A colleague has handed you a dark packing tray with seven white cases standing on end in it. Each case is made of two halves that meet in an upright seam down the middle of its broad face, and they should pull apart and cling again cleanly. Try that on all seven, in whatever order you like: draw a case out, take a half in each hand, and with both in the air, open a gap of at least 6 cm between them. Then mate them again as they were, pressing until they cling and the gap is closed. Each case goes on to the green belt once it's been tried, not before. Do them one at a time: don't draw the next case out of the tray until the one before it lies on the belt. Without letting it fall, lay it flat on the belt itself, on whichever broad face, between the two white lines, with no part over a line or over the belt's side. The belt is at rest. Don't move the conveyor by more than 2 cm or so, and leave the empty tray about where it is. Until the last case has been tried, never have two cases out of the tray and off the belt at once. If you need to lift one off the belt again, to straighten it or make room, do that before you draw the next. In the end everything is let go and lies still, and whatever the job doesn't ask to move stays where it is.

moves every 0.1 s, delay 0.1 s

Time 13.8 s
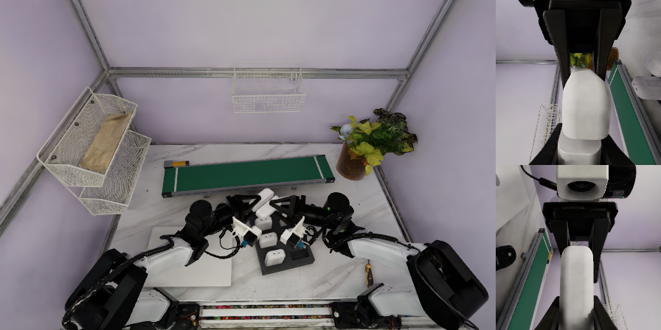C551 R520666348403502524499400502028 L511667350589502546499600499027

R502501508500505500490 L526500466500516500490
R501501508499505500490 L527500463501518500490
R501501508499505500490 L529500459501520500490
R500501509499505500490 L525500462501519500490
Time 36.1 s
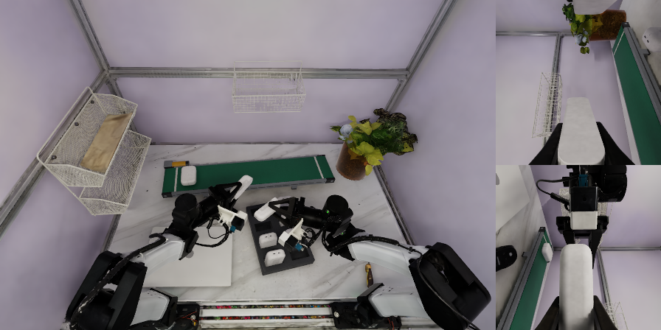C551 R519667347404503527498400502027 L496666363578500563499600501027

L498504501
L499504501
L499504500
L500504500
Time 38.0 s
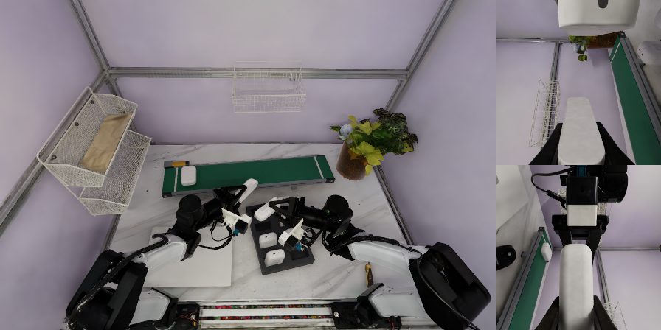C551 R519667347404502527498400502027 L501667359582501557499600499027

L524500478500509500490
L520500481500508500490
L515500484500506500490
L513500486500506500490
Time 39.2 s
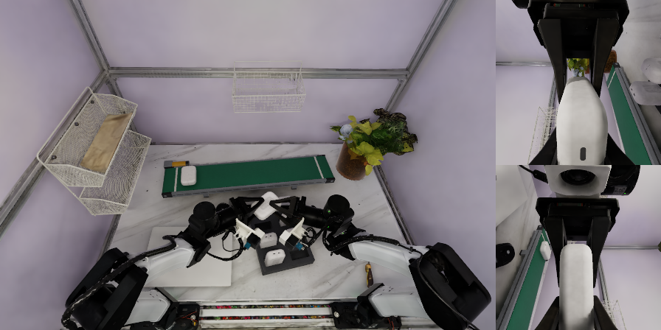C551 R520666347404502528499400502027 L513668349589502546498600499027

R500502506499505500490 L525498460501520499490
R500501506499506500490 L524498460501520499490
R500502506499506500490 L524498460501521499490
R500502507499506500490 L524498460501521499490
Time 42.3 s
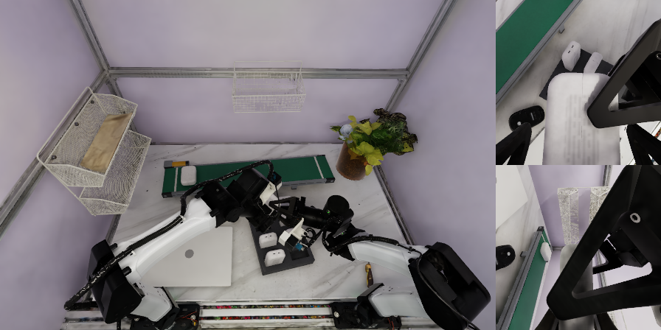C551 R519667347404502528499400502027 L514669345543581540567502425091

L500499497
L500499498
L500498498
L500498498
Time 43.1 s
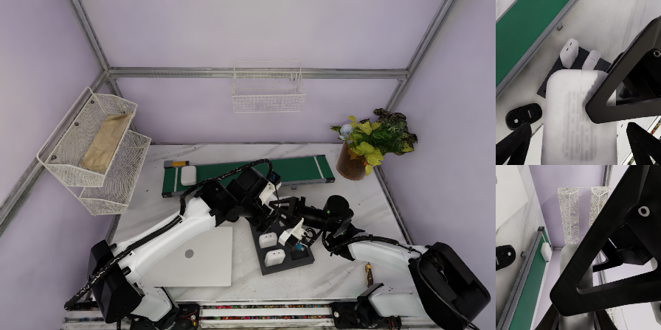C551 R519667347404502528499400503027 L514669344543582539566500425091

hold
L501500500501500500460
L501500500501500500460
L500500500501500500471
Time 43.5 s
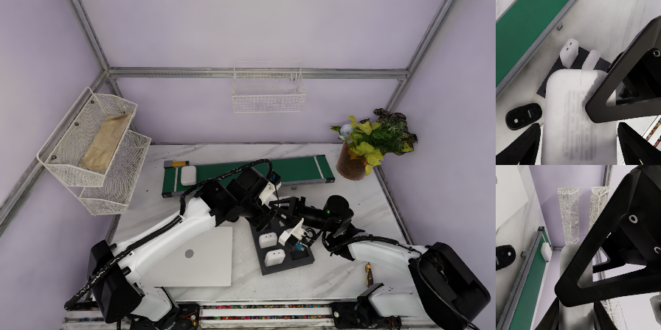C551 R519667347404502527499400503027 L514669344543582539566500425067

L501500500500500500485
L501500500500500500485
L501500500500500500485
R500500500501501500539
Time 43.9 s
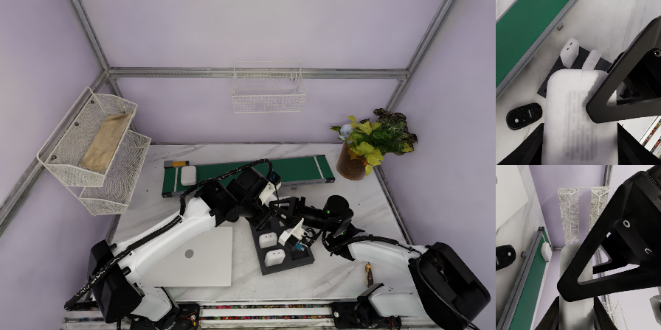C551 R519667347404502527499400503027 L514669344543582539566501425060

R500500500501500500539
R505500503500501500526 L497500506501498500490
R511500507500502500500 L493500511501496499490
R527500517500506500500 L483503523502490499490
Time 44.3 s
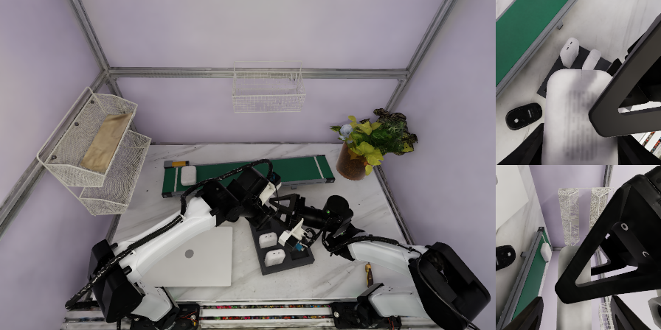C551 R519667347404502527499400502065 L514669345543582539567501425060

R542500526500509500500 L474506535502485499490
R559500533500514500500 L462511550502478499490
R568500533500515500500 L453516559502473499490
R569501529499515500500 L446520565502469500490
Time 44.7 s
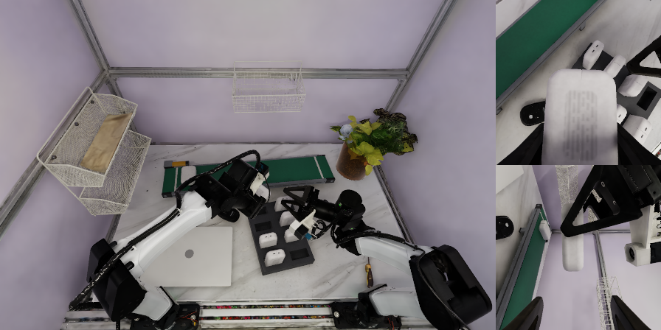C551 R537666360410501544499400501065 L503671358535581547580501440060

R565501526499514500500 L444521566502468500490
R553502518499511500495 L444519566502467500490
R544502514499509500495 L443517567503467499490
R530502508499505500500 L444512569504467499490
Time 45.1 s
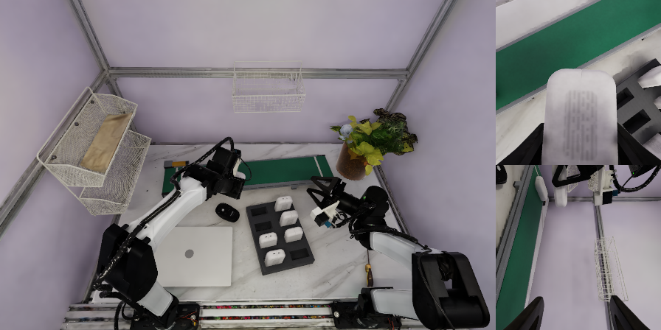C551 R555666368418501558499400501062 L487680376518584552594502465060

R521502506499504500500 L444508570506467499490
R511501503 L450510567507469498490
R506500502 L454516562507471498490
R503500501 L467524544506479498490
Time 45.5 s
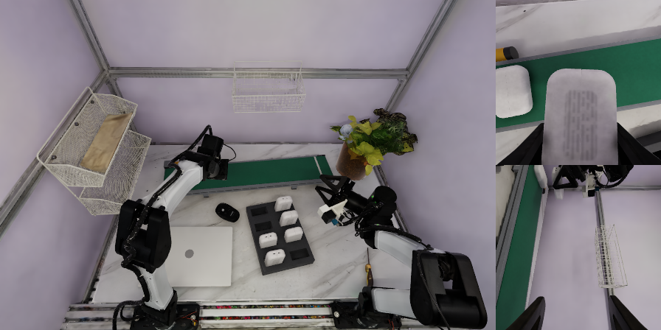C551 R561666370421502562499400502061 L468688399498583556600502500060

R503500501 L479529530506485498490
R503500501 L489525513504492499490
R503500501 L494522504502495500490
R503500501 L494514501501496501490
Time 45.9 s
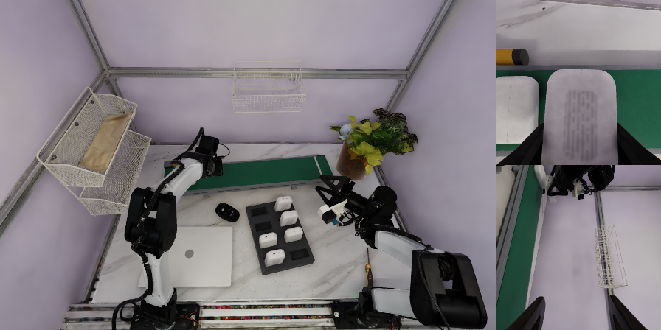C551 R562667370421502562499400502061 L464696405494582556600500510060

R502500501 L494508502501497501490
L494504502502497501490
L494504501501497501490
L494505501501497501490
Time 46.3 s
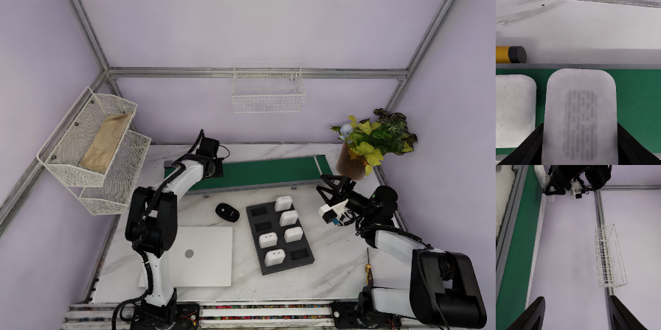C551 R562666370421502562499400502061 L464697405494582557599500510060

L494505500501497501490
L494504500
L495503500
L497500501
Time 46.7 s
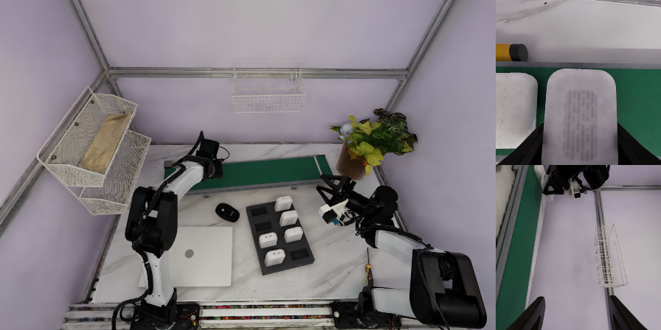C551 R562666370421502562499400502061 L463699405493582557599501512060

hold
hold
hold
hold
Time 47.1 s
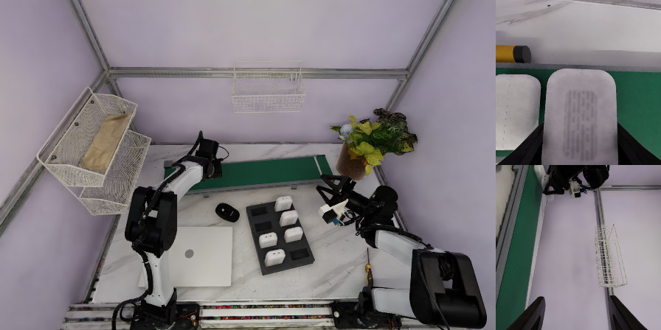C551 R562666370421502562499400502061 L462699405492581558599501513060

L501503501
L501506503501500500490
L502514503
L501522503
L501525501
L501523501
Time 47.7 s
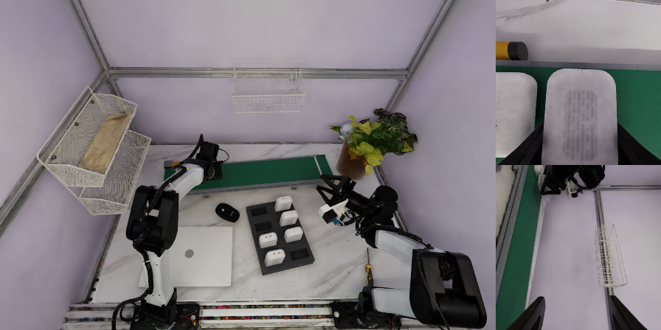C551 R562666370421502562499400502061 L462704405491582557599501513060

L501515501
L501509502501501499490
L502504503
L501504502
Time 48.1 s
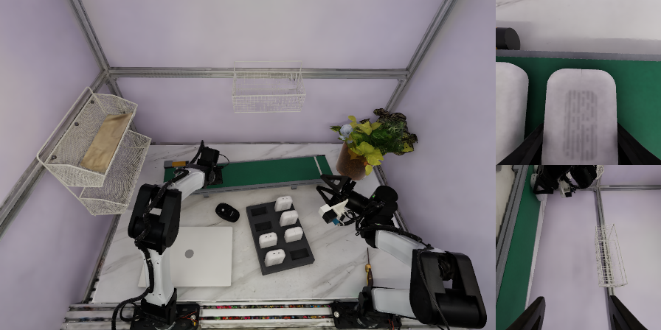C551 R562666370421502562499400502061 L462708405491581558599501513060

L501504500499501500514
L501504500499501500512
L500499495496501501510
L499495490494501501500
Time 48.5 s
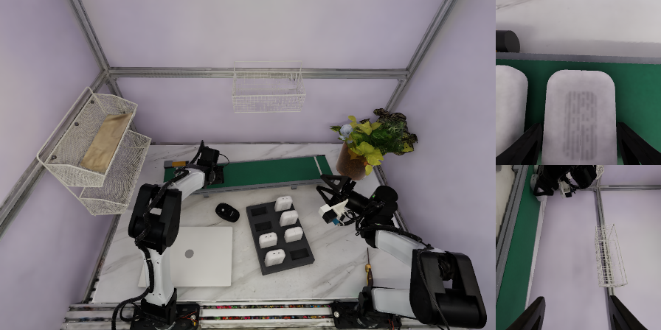C551 R562666370421502562499400502061 L462708405492581558599501514071

L501476487493502501500
L504455486493504500500
L516438477495513500500
L527429464496522499500
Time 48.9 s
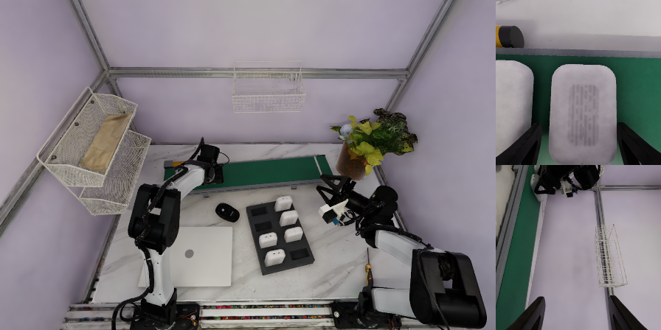C551 R562666370421502562499400502061 L462704403491584554599503513071

L538443446495532501475
L548460436493540502475
L551482428491544504487
L548499422488545506500
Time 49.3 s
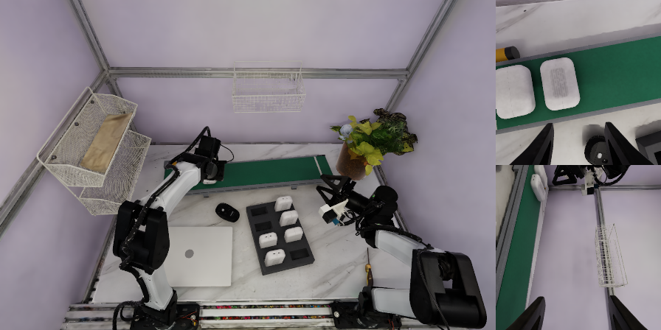C551 R562666370421502562499400502061 L474685389507584554598503481047

L545504421487545507500
L544501422488546507500
L543498422489546506500
L542497421489546506500
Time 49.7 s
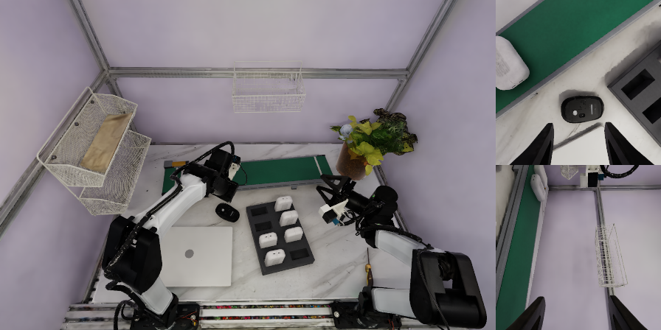C551 R562666370421502562499400502061 L488686368520590539581507442047

L541498421489545506500
L540499422490545505500
L538500429491542504500
L536501436493539503500
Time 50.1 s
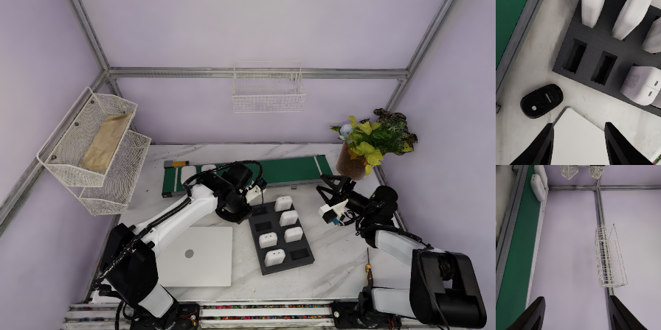C551 R562666370421502562499400502061 L500687350527593523553506415047

L530506451495530502500
L525513465496523501500
L514518478495514502500
L507521484495509502500
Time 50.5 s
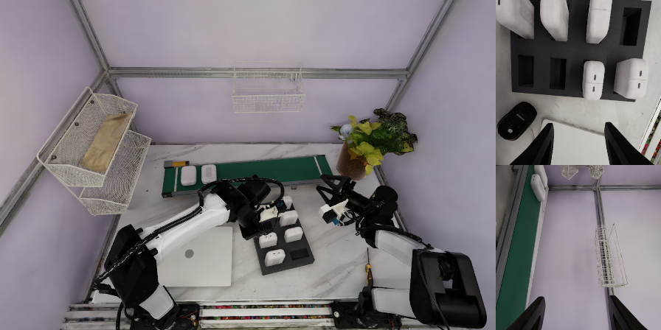C551 R562666370421502562499400502061 L510689337530594513527505404047

L503514487495506501500
L503506488496505500500
L504501490497504499500
L503501489497504500500
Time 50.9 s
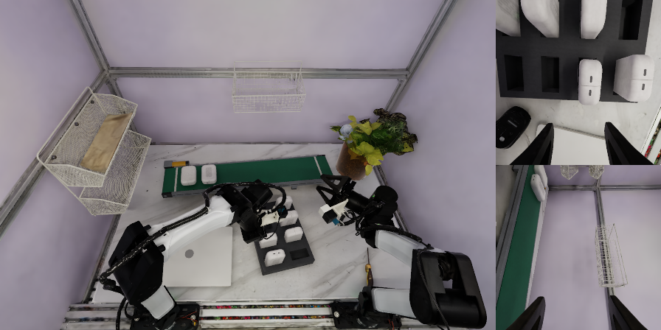C551 R562666370421502562499400502061 L510693336529595511524504403047

L503501489496504500500
L502501489496504500500
L501501490496503500500
L499501492497502501500
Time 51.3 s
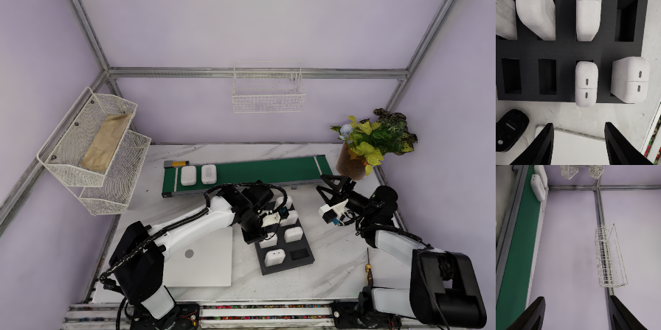C551 R562666370421502562499400502061 L511693335530595509523503403047

L499501495
L499500497
hold
hold
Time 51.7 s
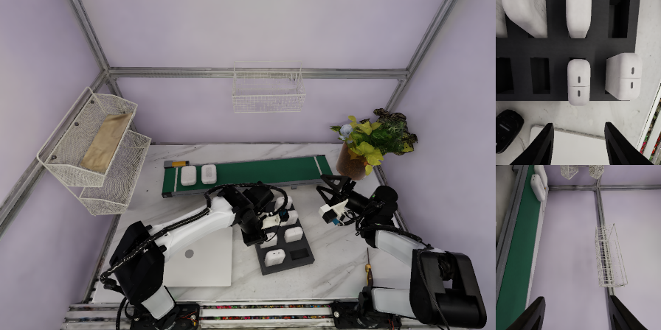C551 R562666370421502562499400502061 L511693333529596507521500402047

L501498501
L501498502
L501498502
L501498502
L501498502
L501498502
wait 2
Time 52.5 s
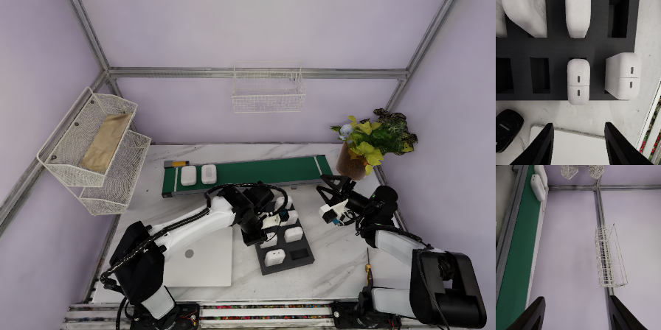C551 R562666370421502562499400502061 L511693333529596507521500402047

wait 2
L506507504502500498500
L513513508504500496500
L517528509503500496500
L518543507
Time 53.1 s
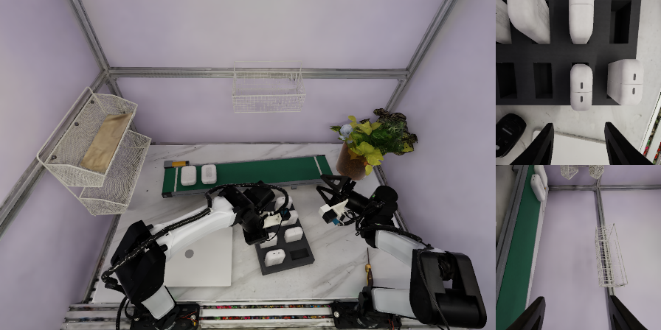C551 R562666370421502562499400502061 L514695335532595509520502402047

L514546504500499500500
L511540502500499500500
L507526502
L504518501501498500500
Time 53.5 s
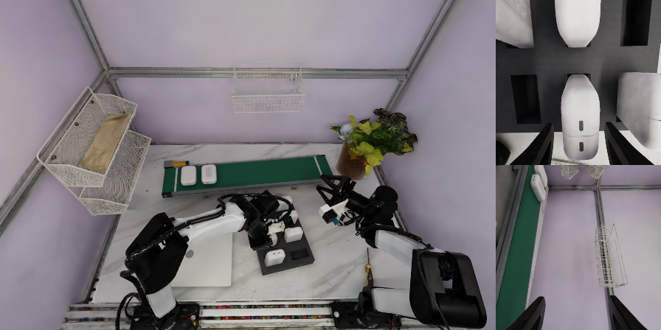C551 R562666370421502562499400502061 L517708335530595506519500402047

L501511501
L499509499
L497506499
L497506499
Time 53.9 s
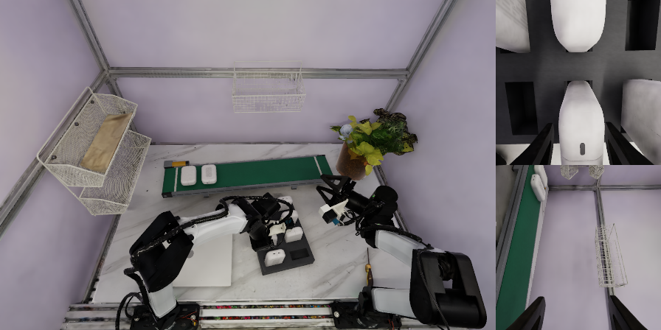C551 R562666370421502562499400502061 L518710336530595507519501402047

L496506498
L496506498
L497505498
L498502500
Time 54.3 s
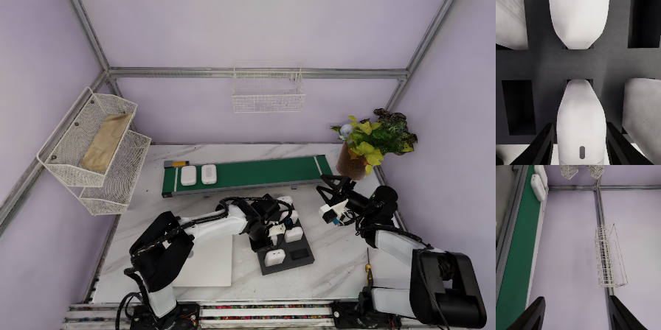C551 R562666370421502562499400502061 L517711335530595507520501402047

hold
hold
L500499500500500500465
L500499500500500500465
